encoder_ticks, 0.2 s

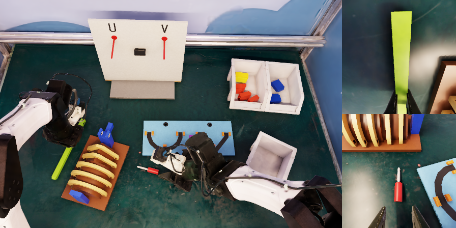R joints 38 93 39 7 -25 -25, 251 -18 46, 21 70 -68, 95 -30 -1, 34. L joints -3 113 76 -53 0 14, 351 282 19, -1 1 -100, -30 -95 -1, 13. Camera -2 -3 859, 48 -4 -88, -2 -100 3
2480,3111,2489,2133,1766,1764,34,2013,3337,2915,1449,2047,2207,13

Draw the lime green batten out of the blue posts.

2480,3111,2489,2133,1766,1764,35,2019,3340,2915,1453,2051,2210,0
